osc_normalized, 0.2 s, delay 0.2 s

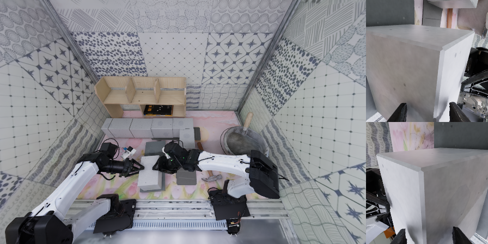R 142 67 155, 1 77 -63, -3 -63 -77, 45. L 148 161 153, -2 -83 -56, 2 -56 83, 42. Camera -75 -44 804, 63 -6 -78, -10 -100 0

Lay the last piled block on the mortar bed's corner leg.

[0.007, 0.007, 0.084, 0.026, -0.012, 0.001, 0.07, 0.000, 0.001, 0.057, -0.001, -0.021, 0.005, 0.14]
